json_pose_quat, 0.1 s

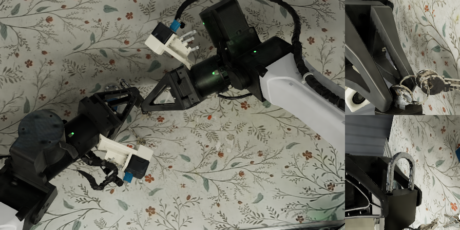R 289 15 130, -28 90 -33, 25 -26 -93, 20. L 301 51 131, 57 -74 -36, -22 28 -93, 32. Camera 164 8 760, 16 -4 -99, -9 -100 3
{"right": {"position": [0.289, 0.015, 0.130], "rotation": [0.578, -0.793, -0.187, 0.039], "gripper": 0.020}, "left": {"position": [0.301, 0.051, 0.131], "rotation": [0.181, -0.265, 0.780, -0.537], "gripper": 0.032}}

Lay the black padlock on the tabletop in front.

{"right": {"position": [0.284, 0.011, 0.133], "rotation": [0.582, -0.791, -0.182, 0.051]}, "left": {"position": [0.302, 0.054, 0.127], "rotation": [0.178, -0.270, 0.782, -0.532], "gripper": 0.000}}
